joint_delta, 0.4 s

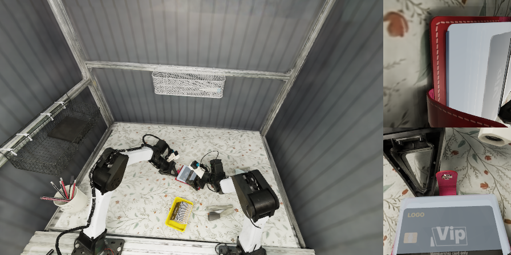R joints 19 107 39 28 -40 -28, 343 -71 31, 34 80 -50, 91 -40 -2, 84. L joints -24 127 86 -38 45 -9, 350 17 15, -18 -69 -70, -26 -65 71, 0. Camera -78 -69 843, 70 1 -71, 5 -100 3

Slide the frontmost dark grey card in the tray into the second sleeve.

R507509506497519495498 L497504504490488504500
